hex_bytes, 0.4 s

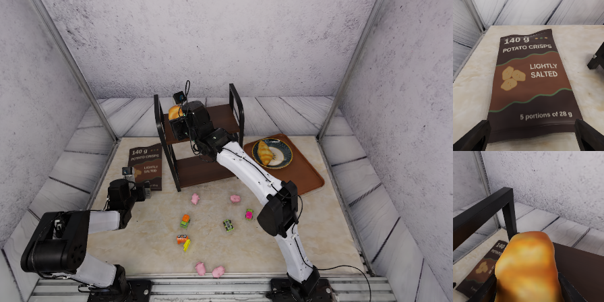R -172 510 605, -54 29 79, 82 1 57, 55. L -396 800 515, -12 48 87, 99 4 11, 87. Camera 886, -1 75 66, 100 1 0

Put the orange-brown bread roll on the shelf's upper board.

8307FB6BA7FE7F98001FF800800800800800800000
